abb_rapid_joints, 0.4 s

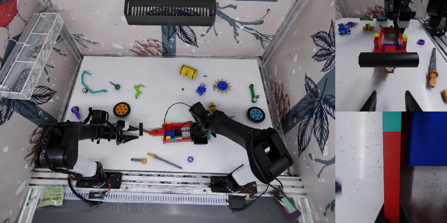R joints 34 89 48 -43 -12 -61, 199 -124 27, -3 25 -97, 99 10 0, 12. L joints 2 89 23 -8 76 74, 207 148 66, 10 -96 -25, -99 -10 0, 36. Camera -100 -22 908, 45 3 -89, 4 -100 -1
T_ROB_R: MoveAbsJ [34.2,88.7,47.9,-43.1,-12.4,-61.1], vmax, fine, tool0;
T_ROB_R: g_MoveTo 11.9;
T_ROB_L: MoveAbsJ [2.4,89.5,23.5,-8.3,76.4,74.0], vmax, fine, tool0;
T_ROB_L: g_MoveTo 36.3;

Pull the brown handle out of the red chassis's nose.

T_ROB_R: g_MoveTo 0.0;
T_ROB_L: MoveAbsJ [-5.1,91.2,17.3,22.2,72.6,50.2], vmax, fine, tool0;
T_ROB_L: g_MoveTo 34.7;
